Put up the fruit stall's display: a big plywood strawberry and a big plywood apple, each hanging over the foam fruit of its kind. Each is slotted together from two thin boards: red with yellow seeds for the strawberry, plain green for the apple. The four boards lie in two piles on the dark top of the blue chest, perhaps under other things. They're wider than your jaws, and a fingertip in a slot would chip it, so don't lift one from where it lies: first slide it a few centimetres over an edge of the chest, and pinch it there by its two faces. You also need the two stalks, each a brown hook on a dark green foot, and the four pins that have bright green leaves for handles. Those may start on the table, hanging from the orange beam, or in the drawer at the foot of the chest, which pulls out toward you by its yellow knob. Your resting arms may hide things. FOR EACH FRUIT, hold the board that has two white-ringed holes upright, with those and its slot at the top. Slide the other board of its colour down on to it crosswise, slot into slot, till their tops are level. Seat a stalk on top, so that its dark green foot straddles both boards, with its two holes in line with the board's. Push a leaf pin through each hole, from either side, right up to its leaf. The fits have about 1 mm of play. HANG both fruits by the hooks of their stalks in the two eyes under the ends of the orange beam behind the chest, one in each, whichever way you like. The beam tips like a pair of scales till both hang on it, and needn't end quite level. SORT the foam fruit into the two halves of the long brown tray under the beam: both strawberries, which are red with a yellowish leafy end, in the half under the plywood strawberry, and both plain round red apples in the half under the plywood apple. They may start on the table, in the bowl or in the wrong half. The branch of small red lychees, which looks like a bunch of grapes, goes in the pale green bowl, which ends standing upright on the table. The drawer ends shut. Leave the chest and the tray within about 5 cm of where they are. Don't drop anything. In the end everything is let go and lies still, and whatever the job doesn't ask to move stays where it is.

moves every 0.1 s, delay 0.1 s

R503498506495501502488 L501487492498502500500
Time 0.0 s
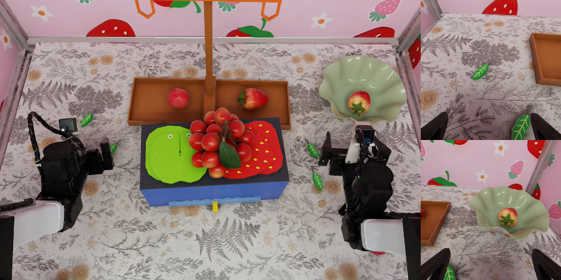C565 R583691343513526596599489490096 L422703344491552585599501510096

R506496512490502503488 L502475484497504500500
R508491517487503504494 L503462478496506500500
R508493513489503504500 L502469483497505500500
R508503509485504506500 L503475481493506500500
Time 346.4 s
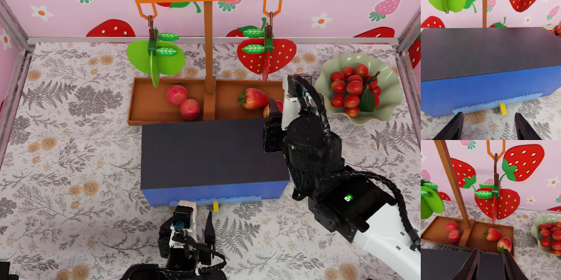C565 R534646339487535593599500514029 L492687295517537591599495484060

L500513490496505507500
L501511491496505506500
R499502500 L500509492497504505500
L499506495498503503500
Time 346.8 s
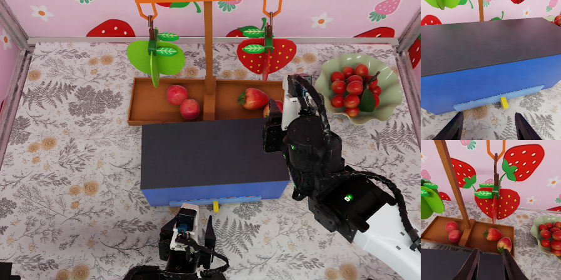C565 R534646339487535593599500514029 L492689294518540590598499481060

L499504498
hold
L501498500
L501497501
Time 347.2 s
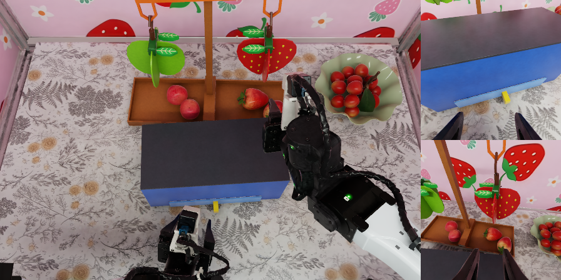C565 R534646339487535593599500514029 L492691293519542589598502479060

L501497501
L501497501
L501497501
L501497500
L501497500
L501498500
L500498500
L500498500
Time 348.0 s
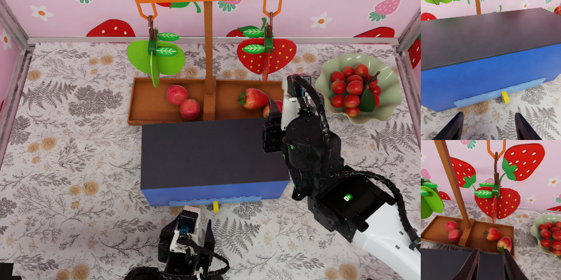C565 R534646339487535593599500514029 L492691293519542589598501478060

L500498500
hold
hold
hold
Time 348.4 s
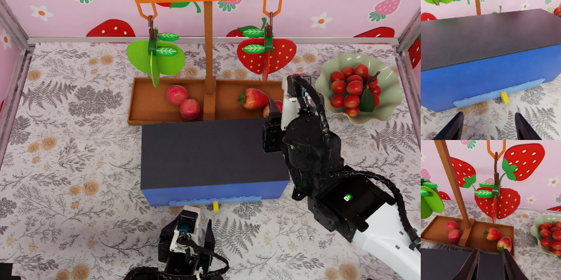C565 R534646339487535593599500514029 L492690293519542589598501478060

hold
hold
hold
hold
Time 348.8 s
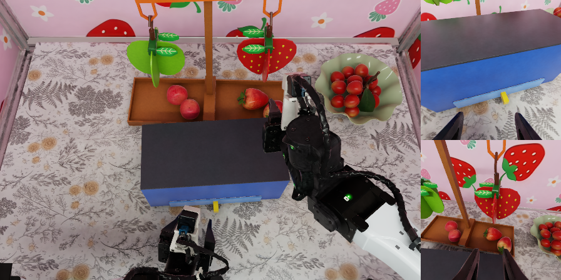C565 R534646339487535593599500514029 L492690293519542589598501478060

hold
hold
hold
hold
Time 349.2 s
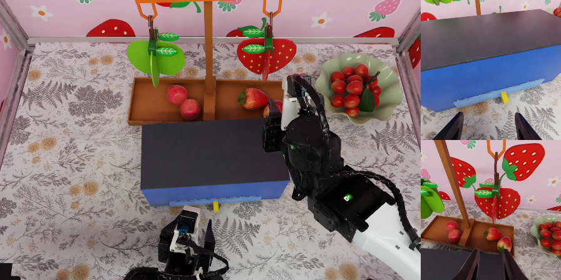C565 R534646339487535593599500514029 L492690293519542589598501478060

done
